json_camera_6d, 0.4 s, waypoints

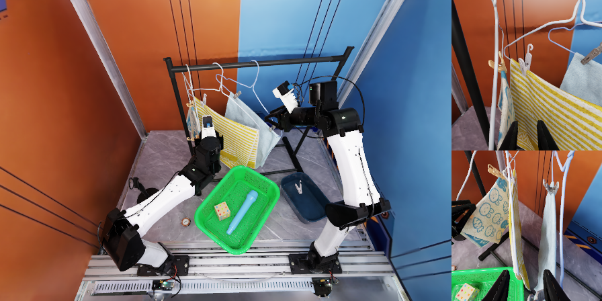R 163 -124 671, -68 -15 72, 65 -58 50, 35. L -71 -85 721, -15 -75 64, 99 -10 11, 21. Camera 877, 0 -64 -77
{"right": {"position": [0.163, -0.124, 0.671], "rotation": [-0.343, -0.802, -0.490, 0.647, -0.579, 0.496], "gripper": 0.035}, "left": {"position": [-0.071, -0.085, 0.721], "rotation": [0.017, -0.653, -0.757, 0.989, -0.102, 0.110], "gripper": 0.021}}

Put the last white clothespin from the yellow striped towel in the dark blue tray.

{"right": {"position": [0.137, -0.120, 0.677], "rotation": [-0.370, -0.782, -0.501, 0.587, -0.615, 0.527], "gripper": 0.034}, "left": {"position": [-0.071, -0.085, 0.721], "rotation": [0.017, -0.653, -0.757, 0.989, -0.102, 0.110], "gripper": 0.020}}
